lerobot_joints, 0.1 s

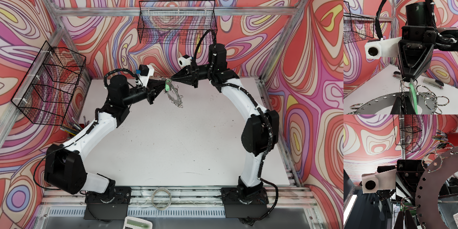R joints 20 109 102 -5 -83 81, 363 3 389, -22 97 -3, -5 -4 -100, 1. L joints -22 79 61 18 41 -4, 352 44 368, 46 -89 -1, -88 -46 8, 3. Camera -184 -1 937, 56 2 -83, 1 -100 -2
{"right_j1.pos": 19.8, "right_j2.pos": 109.1, "right_j3.pos": 102.3, "right_j4.pos": -5.1, "right_j5.pos": -83.1, "right_j6.pos": 81.2, "right_grip.pos": 2, "left_j1.pos": -21.6, "left_j2.pos": 79.0, "left_j3.pos": 61.2, "left_j4.pos": 17.9, "left_j5.pos": 40.9, "left_j6.pos": -4.2, "left_grip.pos": 4}

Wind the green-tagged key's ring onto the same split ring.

{"right_j1.pos": 19.8, "right_j2.pos": 108.3, "right_j3.pos": 103.8, "right_j4.pos": -6.2, "right_j5.pos": -83.1, "right_j6.pos": 80.8, "right_grip.pos": 0, "left_j1.pos": -22.6, "left_j2.pos": 81.7, "left_j3.pos": 54.5, "left_j4.pos": 42.2, "left_j5.pos": 39.2, "left_j6.pos": -13.6, "left_grip.pos": 0}
